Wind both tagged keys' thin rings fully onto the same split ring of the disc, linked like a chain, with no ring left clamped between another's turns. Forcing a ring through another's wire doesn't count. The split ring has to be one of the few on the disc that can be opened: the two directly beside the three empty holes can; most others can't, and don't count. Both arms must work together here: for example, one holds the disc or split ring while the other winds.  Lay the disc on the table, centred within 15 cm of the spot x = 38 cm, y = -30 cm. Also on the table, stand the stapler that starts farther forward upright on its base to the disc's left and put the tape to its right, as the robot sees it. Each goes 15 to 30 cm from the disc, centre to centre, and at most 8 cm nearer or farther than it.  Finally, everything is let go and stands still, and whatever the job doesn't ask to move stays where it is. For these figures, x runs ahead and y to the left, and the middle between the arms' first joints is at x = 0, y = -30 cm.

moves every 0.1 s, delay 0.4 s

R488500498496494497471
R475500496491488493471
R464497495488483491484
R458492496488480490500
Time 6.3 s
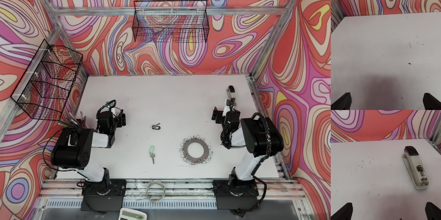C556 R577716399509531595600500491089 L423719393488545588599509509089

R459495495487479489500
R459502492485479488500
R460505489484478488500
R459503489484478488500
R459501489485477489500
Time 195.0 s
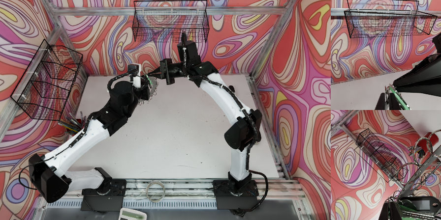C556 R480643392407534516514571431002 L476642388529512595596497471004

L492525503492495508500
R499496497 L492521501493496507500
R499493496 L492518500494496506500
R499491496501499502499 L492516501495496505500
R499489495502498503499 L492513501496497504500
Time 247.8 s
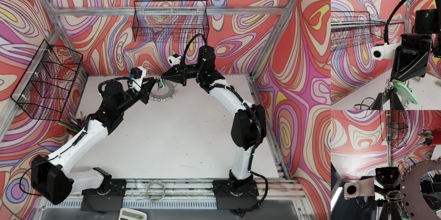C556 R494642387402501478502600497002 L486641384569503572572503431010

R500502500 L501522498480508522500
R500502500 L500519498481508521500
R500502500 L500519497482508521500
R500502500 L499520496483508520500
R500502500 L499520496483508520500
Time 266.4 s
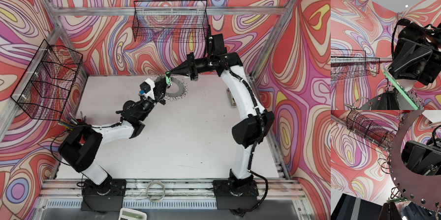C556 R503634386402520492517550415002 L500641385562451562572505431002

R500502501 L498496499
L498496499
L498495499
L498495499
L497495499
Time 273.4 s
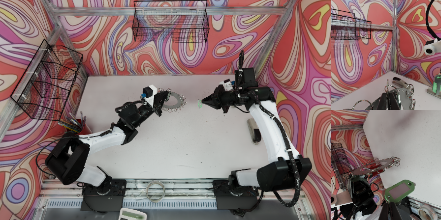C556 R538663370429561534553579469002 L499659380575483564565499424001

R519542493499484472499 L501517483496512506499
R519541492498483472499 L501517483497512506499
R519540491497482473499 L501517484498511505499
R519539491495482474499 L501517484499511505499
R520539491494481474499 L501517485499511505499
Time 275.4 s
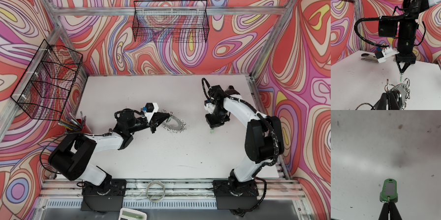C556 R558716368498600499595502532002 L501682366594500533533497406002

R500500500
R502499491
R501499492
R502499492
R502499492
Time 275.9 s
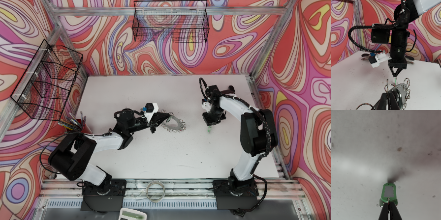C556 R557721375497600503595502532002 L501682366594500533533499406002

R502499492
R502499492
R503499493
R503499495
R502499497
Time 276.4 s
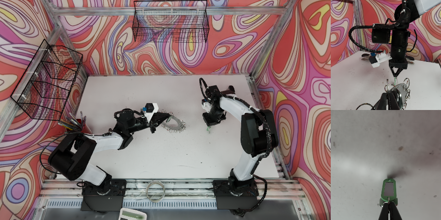C556 R556721374496600503595503532002 L501682366594500533533499406002

hold
hold
hold
hold
hold
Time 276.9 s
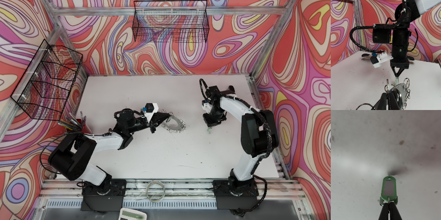C556 R557721372497600500595503532002 L501682366594500533533499406002

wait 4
R498501506
R496503512499499499499
R494504517498498498499
R492505521497498497499
R491508520496498496499
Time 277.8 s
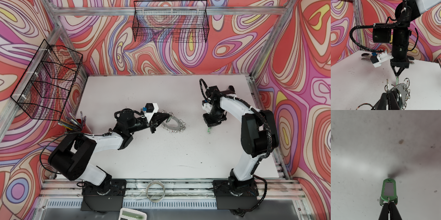C556 R557721372497600500595502532002 L501682366594501533533498406002

R491509517496498496499
R492509516496498497499
R493511516496499498499
R493512516497499498499
R492513517
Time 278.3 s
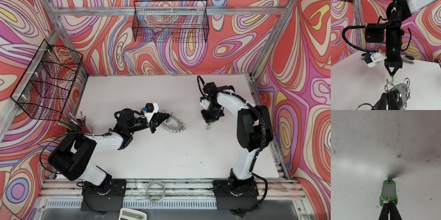C556 R555721379499600500594501533002 L501682366594501533533498406002

R492515516
R492516514497500499499
R494514510
R494512509
R494510509
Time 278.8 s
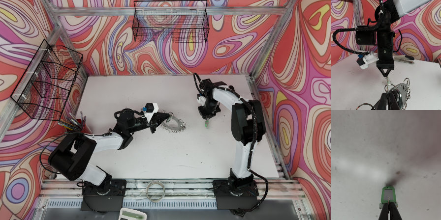C556 R553723386501600499594500534002 L501682366594501533533498406002

R493511510
R494511508
R494512507
R494512507
R494512507
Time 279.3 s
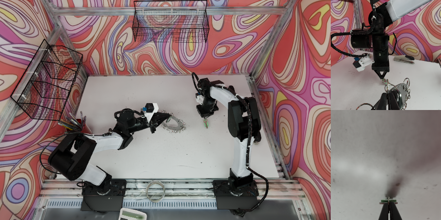C556 R552726389501600498594500534002 L501682366594501533533498406002

R494511506
R495509504
R495508504
R495507504
R496508504
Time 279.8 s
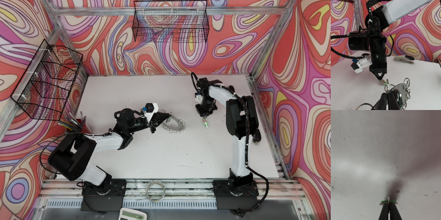C556 R551727391501600497594500534002 L501682366594501533533498406002

R496508503
R496507502
R498504501
R499501502
hold
hold
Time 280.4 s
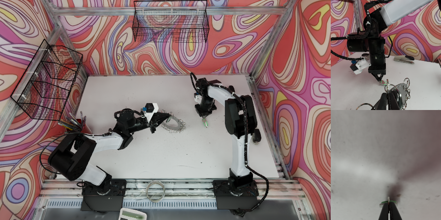C556 R550729392502600496594500534002 L501682366594501533533498406002

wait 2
R500503501
R500505502
R499507502
R500508502
R500507501
R500506500
R500505499
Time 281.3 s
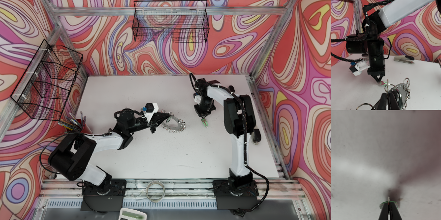C556 R550730393502600496594500534002 L501682366594501533533498406002

R501506498
R501506497
R501506496
R502505495
R502505495
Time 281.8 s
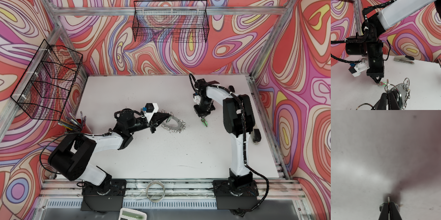C556 R550732394502600497594499534002 L501682366594501533533498406002

R502505495
R502504495
R501503496
R501502498
R501501498
hold
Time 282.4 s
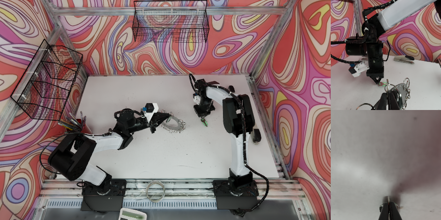C556 R550733394502600497594499534002 L501682366594501533533498406002

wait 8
R501502498
R501503497
R501503497500500500514
R501502497499499500506
R501502497
R499497503
R499497504
R499496504
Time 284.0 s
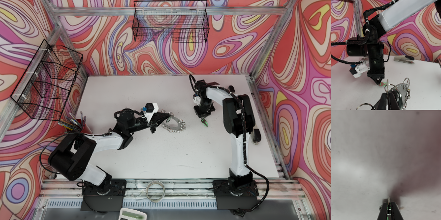C556 R550734392502600496594500534007 L501682366594501533533498406002

R499496504
R499497504501500500507
R499497504501500500507
R500498503501500500505
hold
hold
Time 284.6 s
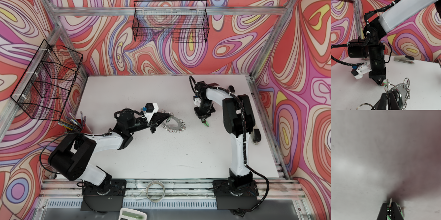C556 R550734392502600495594500534006 L501682366594501533533498406002

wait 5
R499488500
R499476500
R498466500500498502500
R497460498500496504500
R494459492499490508500
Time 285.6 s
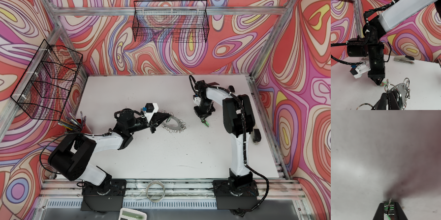C556 R550734392502600496594500534011 L501682366594501533533498406002

R489457488498485512500
R486458487499481516500
R485461487499480518500
R485465486499479519500
R483466486500479520500
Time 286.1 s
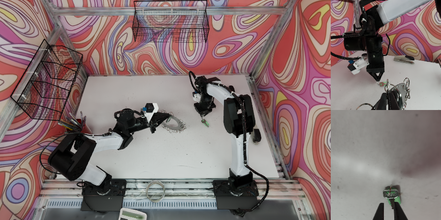C556 R549726392500600494592503540011 L501682366594501533533498406002

R482466486502478521500
R481464487503479522500
R481463487504479523500
R481463487505479523500
R481464486506479523500
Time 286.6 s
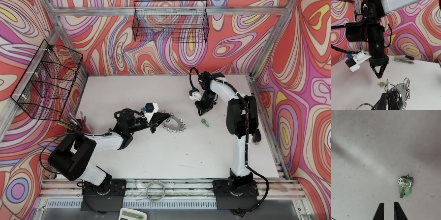C556 R545717389484598488578520559011 L501682366594501533533498406002

R480463486506480524500
R480462487507481524500
R480462487508481525500
R481462486509482525500
R481461485510482526500
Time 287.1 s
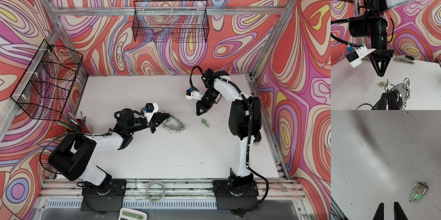C556 R540711385466592483555534576011 L501682366594501533533498406002

R481461484510483526500
R481463483510484526500
R481464482510484526500
R481465481511485526500
R482465481511486526500
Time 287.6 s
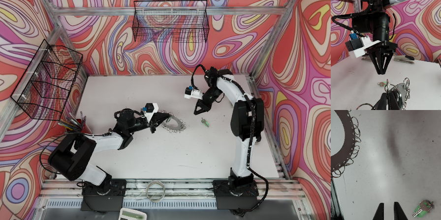C556 R534703383449584480527538588012 L501682366594501533533498406002

R482465481512487526500
R482464483513488527500
R482464483513489527500
R478462483514488526500
R474461482516487525500
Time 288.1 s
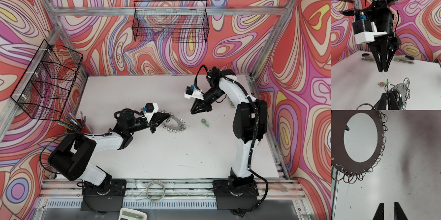C556 R529695379433571478501530595012 L501682366594501533533498406002

R471463482514488519500
R470467481510489514500
R473472483507491509500
R482476489505495507500
R485477492504497505500
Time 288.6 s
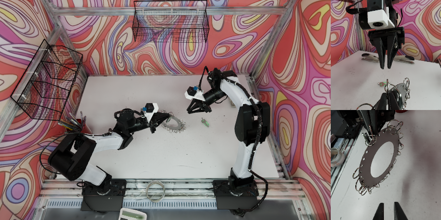C556 R523688375422558477481513597012 L501682366594501533533498406002

R487479492503498504500
R486479492503497503500
R487481492502498502500
R489483492501498501500
R490487492500499500500
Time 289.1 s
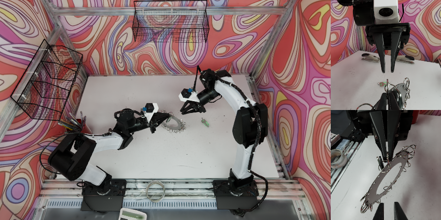C556 R515684371422556473470505595012 L501682366594501533533498406002

R491489492499499499500
R493491493
R496492494
R498494495
R499494495
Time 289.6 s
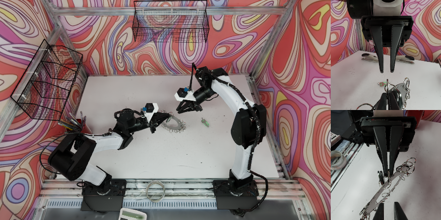C556 R511680370422557472467501594012 L501682366594501533533498406002

R499494495
R498494495
R498494496
R498494497
R499494498
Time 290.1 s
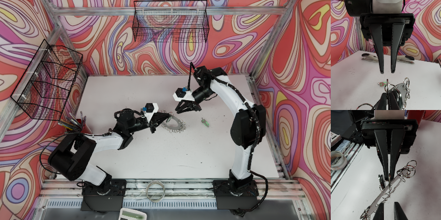C556 R510679370423557471466501594012 L501682366594501533533498406002

R499495499
R500495499
R500496499
R500496499
R499496499
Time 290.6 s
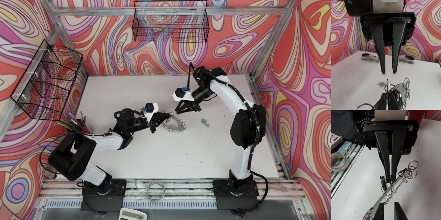C556 R510679369424557471467504594012 L501682366594501533533498406002

R499497499
R499498500
hold
hold
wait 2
R497501501
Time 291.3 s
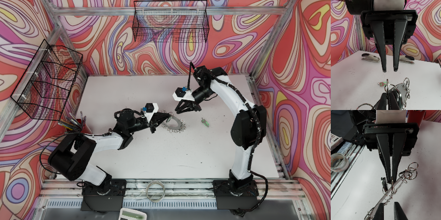C556 R510678369423557471467503594012 L501682366594501533533498406001

R493501502
R491502501
R489502501
R492503501
R492504501
R492504501
R493504500
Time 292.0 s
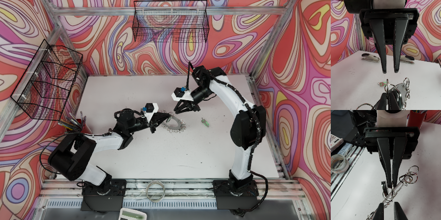C556 R508677368423556470466503594012 L501682366594501533533498406001

R494505500
R497505500
R499505500
R500505500
R500505500
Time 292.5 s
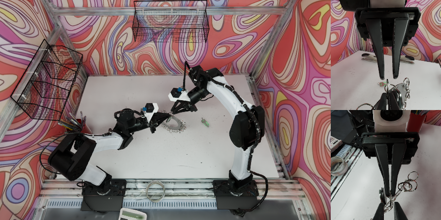C556 R505677368423556470466502594012 L501682366594501533533498406001

R500505500
R500504500
R500503500
hold
hold
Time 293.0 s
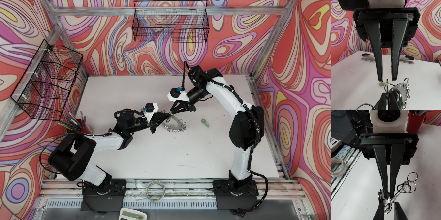C556 R504678368423556471466503594012 L501682366594501533533498406001

hold
hold
hold
R500501499
R500501499501500499488
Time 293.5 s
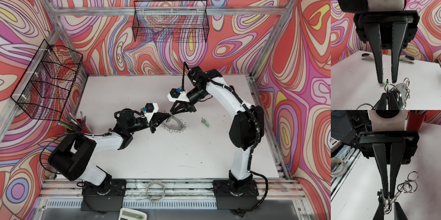C556 R504678368423556471467503594012 L501682366594501533533498406001

R500501499501500499488
hold
hold
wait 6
L500501500500500500514
L500501500500500500506
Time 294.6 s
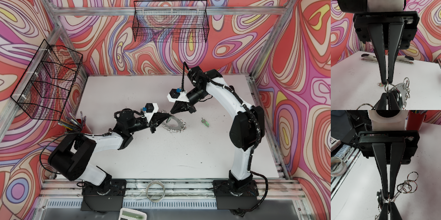C556 R504678368423557471467503594002 L501681366595500532532499405001

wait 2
R499498500
R499498500
R499498500
R499498500
R500498500
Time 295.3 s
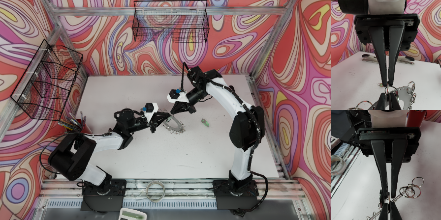C556 R504679368424558472467502594002 L501681366594500533533499406004

R500498500
R499498500
R499498500
R499498501 L496501499
R499498501 L493501498
R499498501 L490500496
R499498501 L487500495
L484498494496500507507
L483498493493500513507
L483497492491501519500
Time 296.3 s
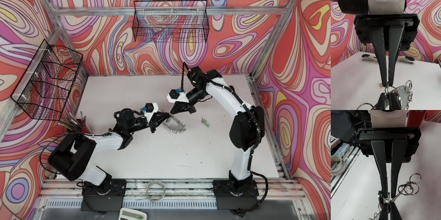C556 R504679368424558471467502594002 L500681366595500533533499405004

R500501502 L486499491488502523500
R500501502 L486510490484502527500
R500501502 L485519487481502529500
R500501502 L482522485480502530500
R500501502 L480520484481501530500
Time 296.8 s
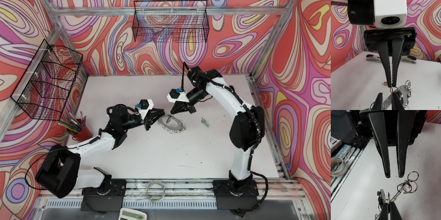C556 R504678367423557471467503594002 L495672365593505535535503406010

L483521485485501523500
L487524486487501517500
L491530488488501511500
L494524491491501508500
L496515494494501505500
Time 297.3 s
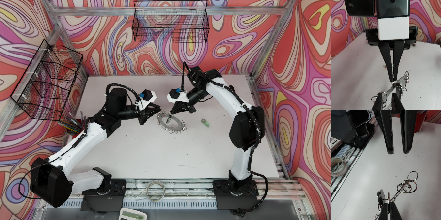C556 R504678367423557471467503594002 L491666365588533534534504406010

L497512495495501504500
L498508496496501502500
L499504498
hold
hold
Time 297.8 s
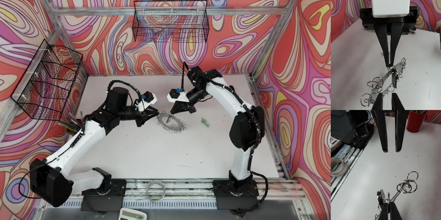C556 R504678367423557471467503594002 L488671362584545530534500406010

hold
L501498500
L501498499
L501498499
L501498499
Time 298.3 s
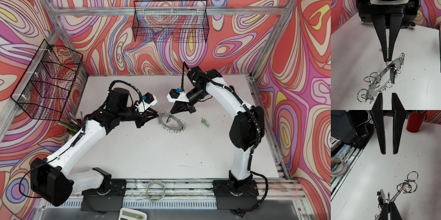C556 R504678367423557471467503594002 L488673362583548529534498406010

L501498499
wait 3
R500500500497502498499
R500500500494504495499
R500500499490508493499
R501502498486511490499
R502503497483513488499
R501502496481515486499
